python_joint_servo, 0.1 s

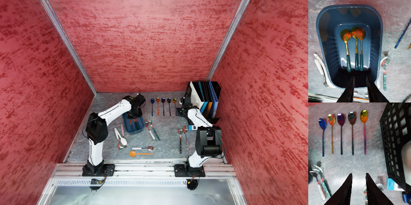R joints 2 93 66 -34 -7 6, 397 -269 125, 48 12 -87, 0 -99 -14, 29. L joints -34 117 103 -70 -8 -54, 355 86 123, 16 6 -98, 34 -94 0, 24. Camera -131 -58 901, 64 -1 -77, 0 -100 1
right.servo_j([0.033, 1.619, 1.153, -0.591, -0.124, 0.112])
right.gripper.move(0.029)
left.servo_j([-0.597, 2.035, 1.795, -1.225, -0.138, -0.947])
left.gripper.move(0.024)

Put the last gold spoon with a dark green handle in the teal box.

left.servo_j([-0.642, 1.852, 1.668, -1.292, -0.143, -0.991])
